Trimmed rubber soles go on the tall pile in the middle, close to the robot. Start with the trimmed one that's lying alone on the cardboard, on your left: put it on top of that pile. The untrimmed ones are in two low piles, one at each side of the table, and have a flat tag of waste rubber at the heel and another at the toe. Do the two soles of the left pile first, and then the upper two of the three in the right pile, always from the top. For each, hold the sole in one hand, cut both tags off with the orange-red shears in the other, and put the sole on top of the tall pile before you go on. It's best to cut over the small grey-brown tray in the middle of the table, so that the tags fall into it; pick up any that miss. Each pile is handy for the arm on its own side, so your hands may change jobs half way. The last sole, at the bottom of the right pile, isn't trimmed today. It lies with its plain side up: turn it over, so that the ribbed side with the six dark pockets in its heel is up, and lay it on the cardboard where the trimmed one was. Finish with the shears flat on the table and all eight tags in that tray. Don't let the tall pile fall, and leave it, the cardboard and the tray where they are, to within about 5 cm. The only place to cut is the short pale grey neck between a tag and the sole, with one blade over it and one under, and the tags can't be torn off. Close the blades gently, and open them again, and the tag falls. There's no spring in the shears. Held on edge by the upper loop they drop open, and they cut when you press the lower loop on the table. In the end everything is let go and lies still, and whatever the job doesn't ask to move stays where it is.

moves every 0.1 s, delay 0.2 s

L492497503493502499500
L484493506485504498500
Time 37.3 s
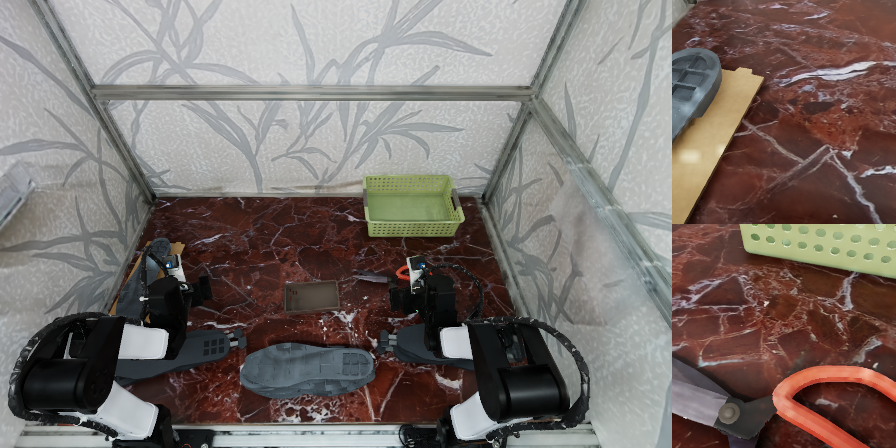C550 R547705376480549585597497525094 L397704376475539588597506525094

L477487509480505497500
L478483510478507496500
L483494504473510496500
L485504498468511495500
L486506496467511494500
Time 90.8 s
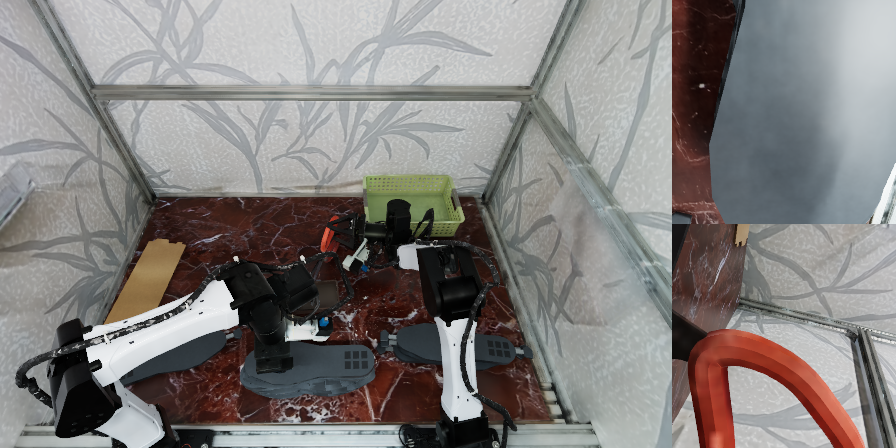C550 R493686400401506514491403479056 L469683319509600500513499401086

L464497500
L465497499500500502500
L461499499499500502500
L451502499499499503500
L462499497
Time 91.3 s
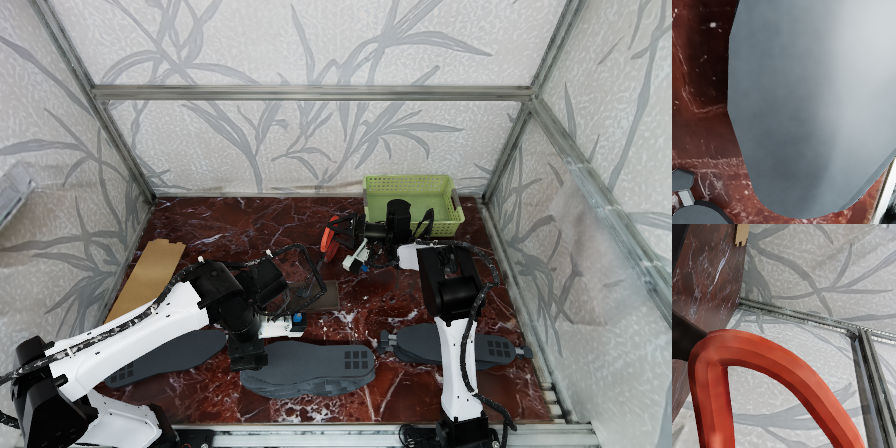C550 R493686400401506514491403479056 L455684321508600501519499402086

L464499496499502502500
L462501497499501502500
L452504498498499503500
L465502496
L466501495499502502500
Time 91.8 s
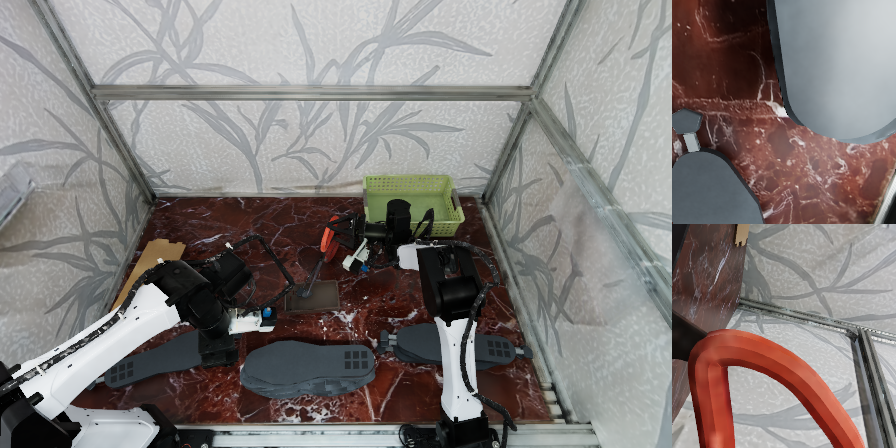C550 R493686400401506514491403479056 L439684322507600502525500403086

L463503496498502503500
L454504496498500503500
L466503495498502502500
L466503494498503502500
L463504495498503502500
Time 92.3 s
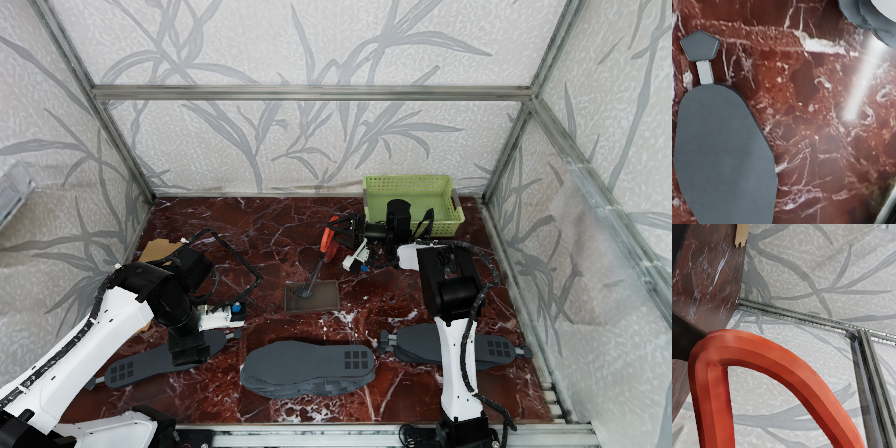C550 R493686400401506514491403479056 L424685324506600502531500405086

L455505495498501503500
L468504494498503502500
L469504494498505502500
L465505495498504502500
L459506496498502502500
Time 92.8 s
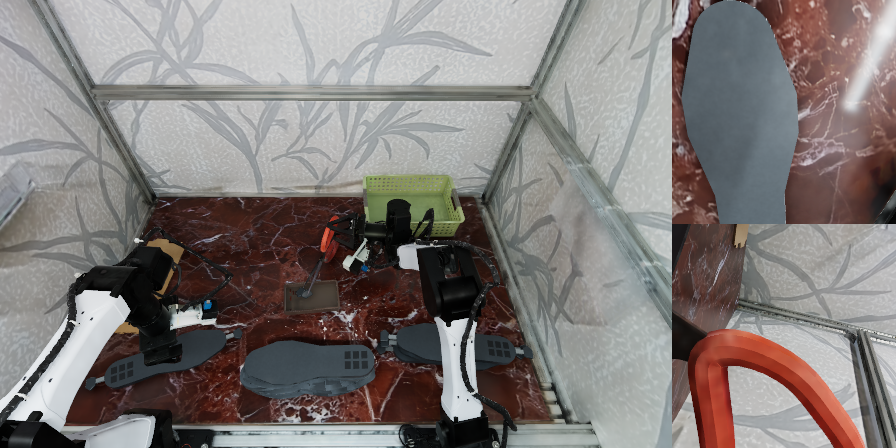C550 R493686400401506513492403479056 L411686324504600501534500406086

L469505496498503502500
L475505497498505502500
L479505498498504501500
L478505497498503501500
L481504497498502501500
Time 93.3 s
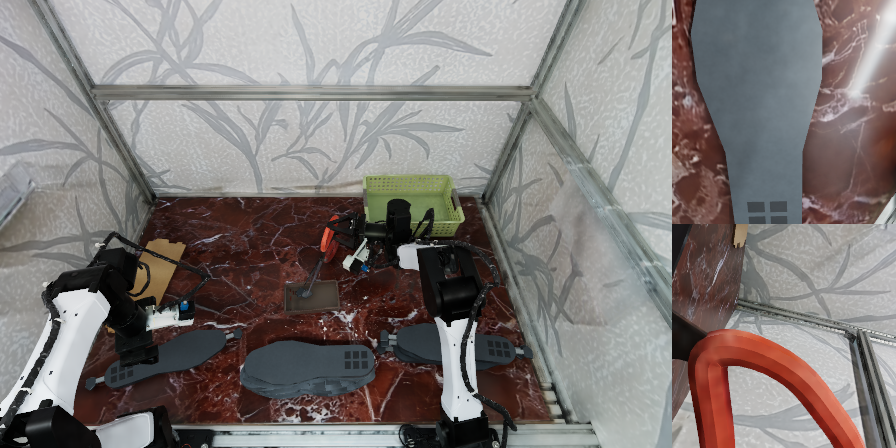C550 R493685400401506513492403479056 L399688324503600501537500407086

L485503497498503501500
L488503497498503501500
L489502498
L490502498
L490501498499501500500
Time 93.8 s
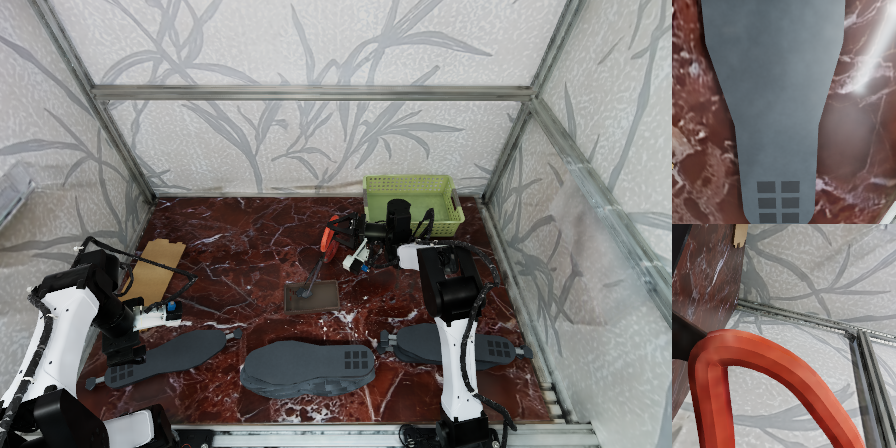C550 R493685400401506513492403479056 L392689324502600501537500407086

L490501498
L493500498
L496500498
L498499498
L499499498
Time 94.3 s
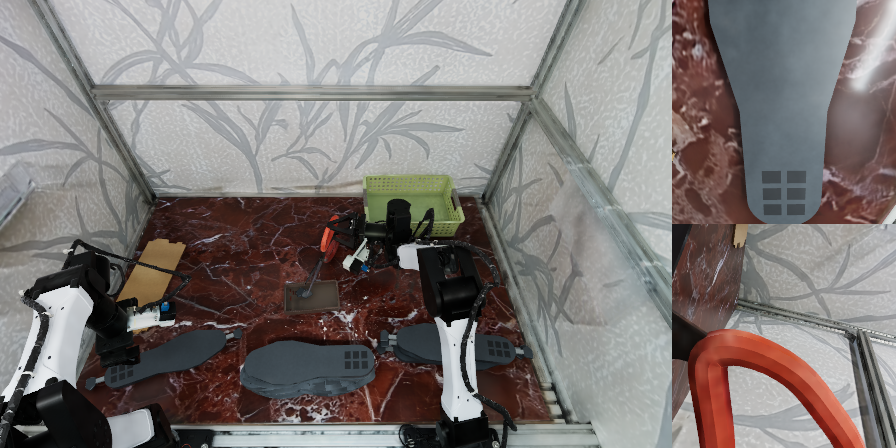C550 R493685400401506513492403479056 L389690324502600501538500407086

L499499498
L499499498
L499499498
L499498498
L500498498
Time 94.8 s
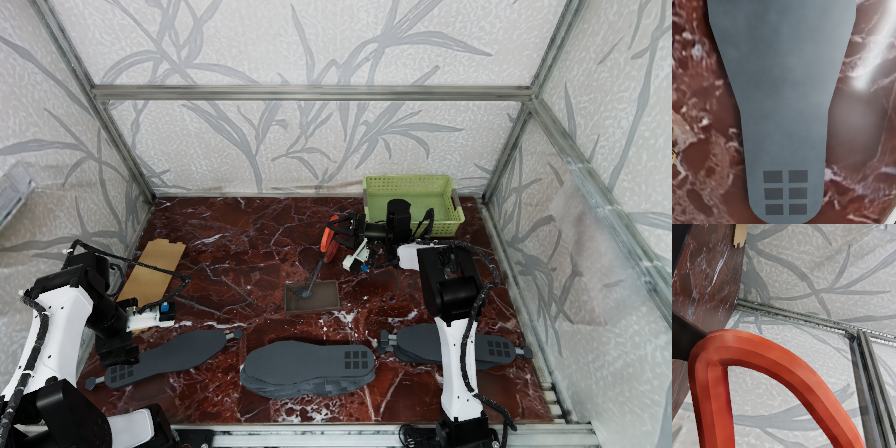C550 R493685400401506513492403479056 L389690324502600501537500407086

L500498498
hold
hold
hold
hold
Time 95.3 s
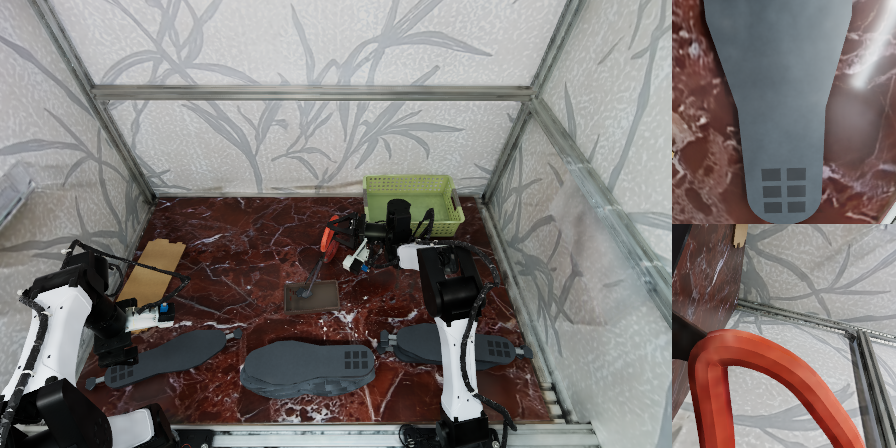C550 R493685400401506513492403479056 L388689324502600500536499407086

hold
L500515501
L500529501500500501500
L500543501
L499548503500499502500
L498534507
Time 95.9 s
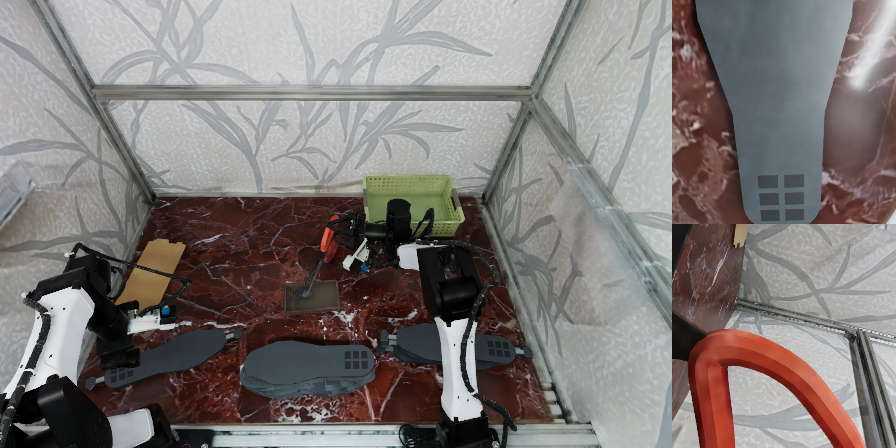C550 R493685400401506513492403479056 L389696322503600498536497407086

L497531509503499502500
L497529509503499502500
L499531505
L500523504
L500519505503499502500
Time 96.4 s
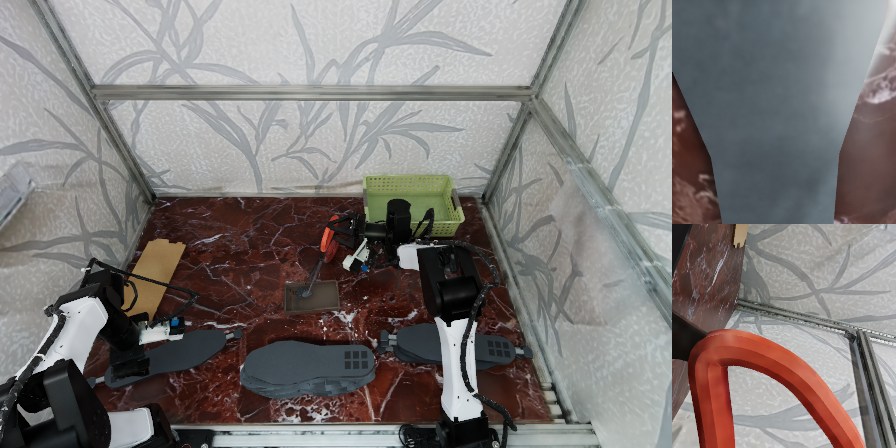C550 R493685400401506513492403479056 L388707323502600498536497407086

L500518504502499501500
L501520501
L502518501
L502516501
L502515500
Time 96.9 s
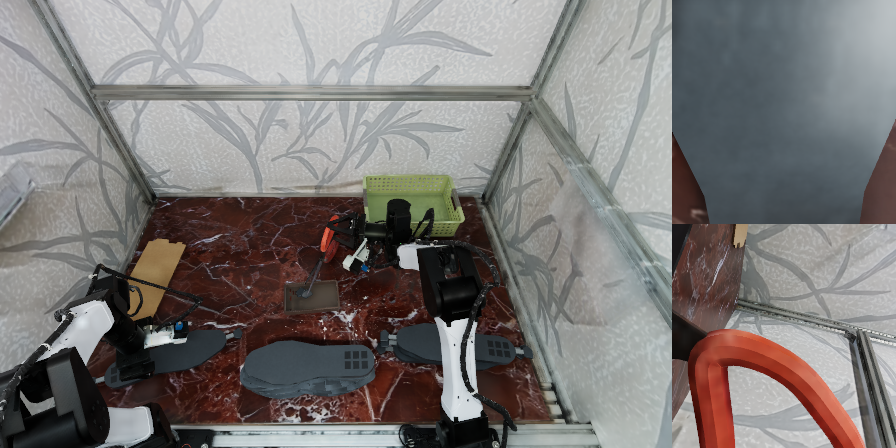C550 R493685400401506513492403479056 L388713324501600498537498407086

L502516499
L502516499
L502512499
L503509499
L503507499
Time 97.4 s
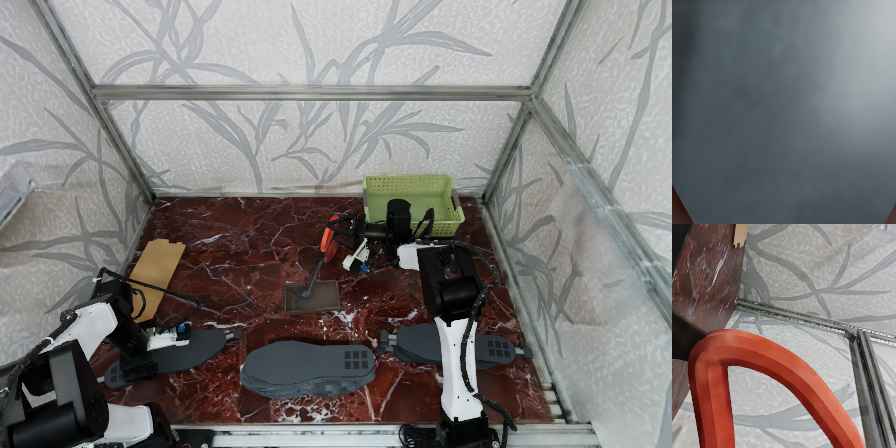C550 R493685400401506513492403479056 L387717324501600499537498407086

L503507497
L503507496
L504507496
L503505497
L502502499
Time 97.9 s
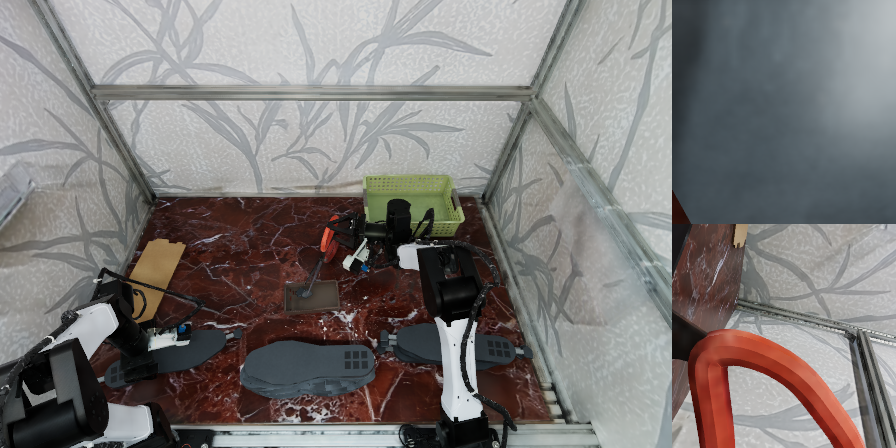C550 R493685400401506513492403479056 L387718324501600499537499407086

hold
hold
hold
hold
hold
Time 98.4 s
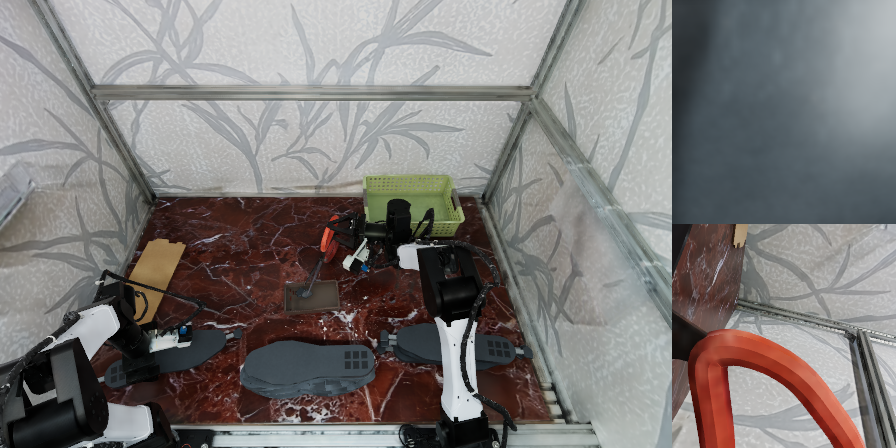C550 R493685400401506513492403479056 L388719324501600499538499407086

L500500500500500501460
L500500500500500501460
L500500500500500501460
L499500501501500501460
L499500500501500500460
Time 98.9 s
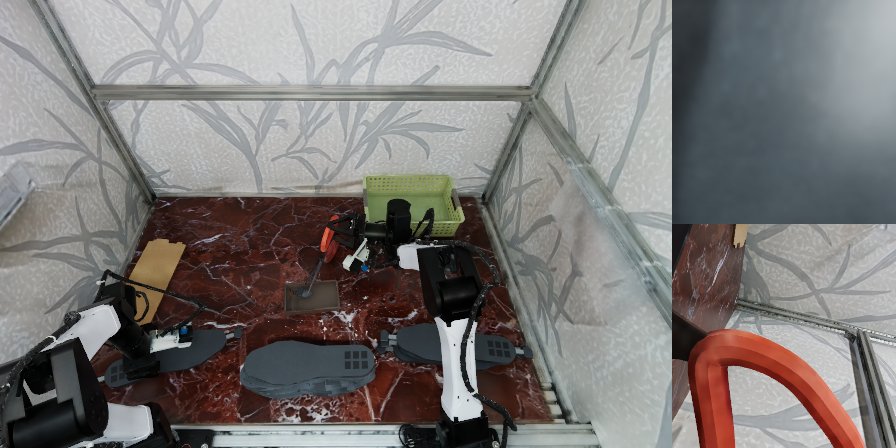C550 R493685400401506513492403479056 L388719324501600499538498407065

L499500500501500500460
L498477502
L497454504500499500490
L503447515501492500490
L512452524501484500490
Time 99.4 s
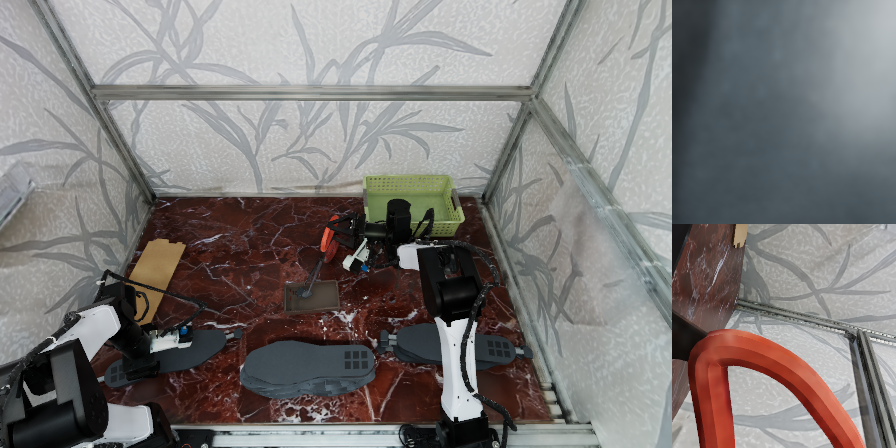C550 R493685400401506513492403479056 L388715324500600498538498407065

L523473523499478498490
L527488521496473497490
L526494523497469497490
L524493529499467498490
L523492533502466499490
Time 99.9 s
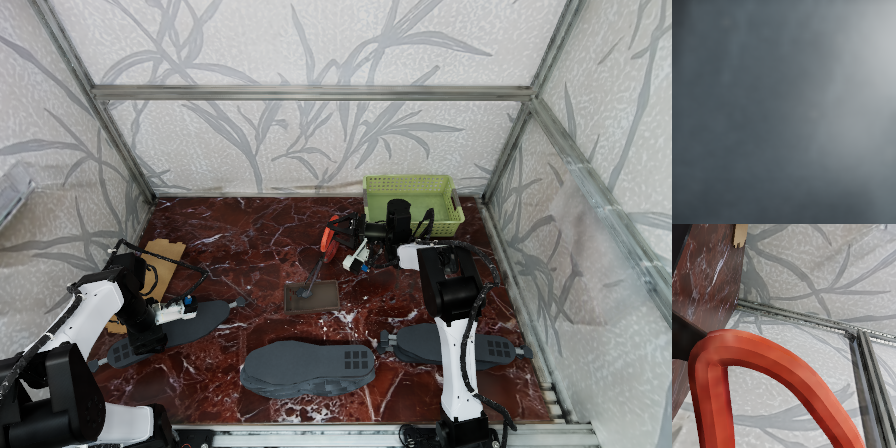C550 R493685400401506513492403479056 L394705334499600499552500415065

L523491534502466499490
L524492534502467499490
L525492535502467499490
L525492535502467498490
L525493534502467498490
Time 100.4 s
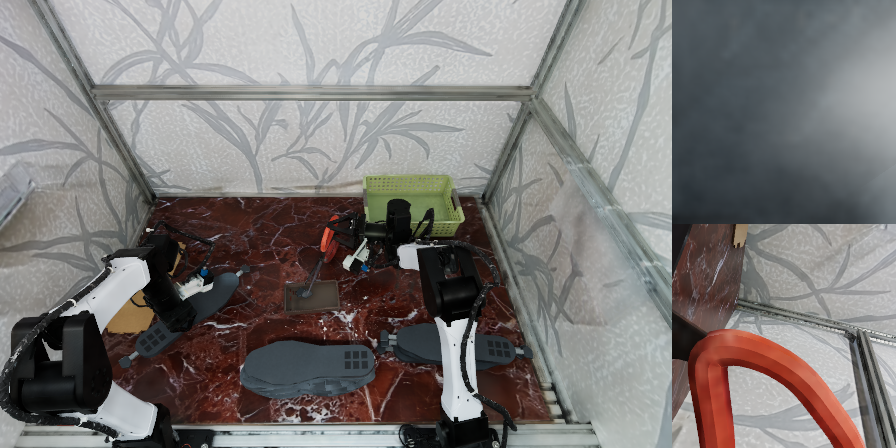C550 R493685400401506513492403479056 L405704347499600499581500441065

L525493534502467498490
L526493533501468498490
L526493532501468498490
L525493531501468498490
L524493528501468498490
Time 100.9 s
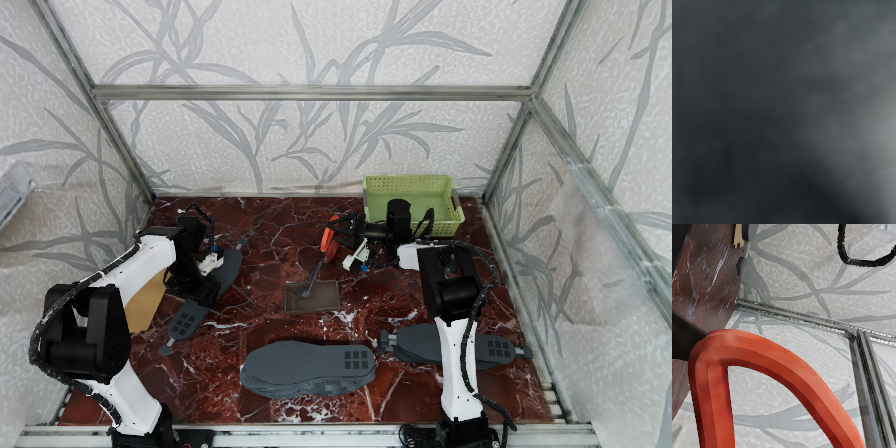C550 R493685400401506513492403479056 L414704359498600500595502470065

L523494525501468497490
L522494522501469497490
L521495520500469498490
L520495518500469498490
L520496516500469498490
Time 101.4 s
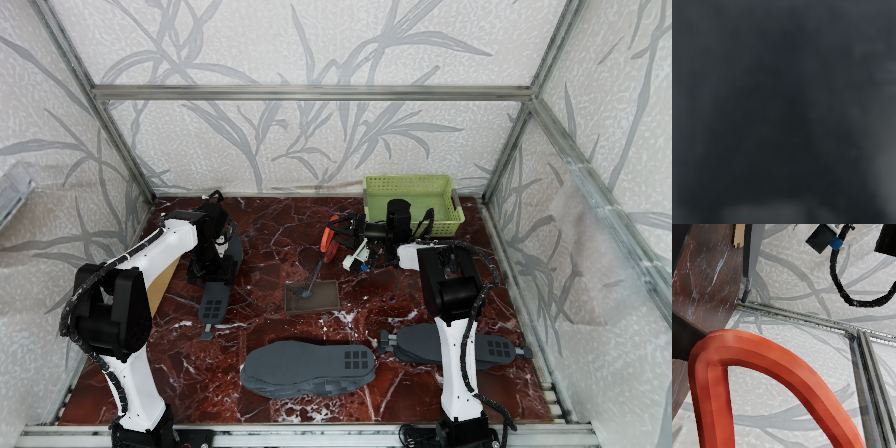C550 R493685400401506513492403479056 L423704369498600501600502505065

L518496512500469498490
L517496511500469498490
L516497510500469498490
L515497509500470498490
L515498508500470498490
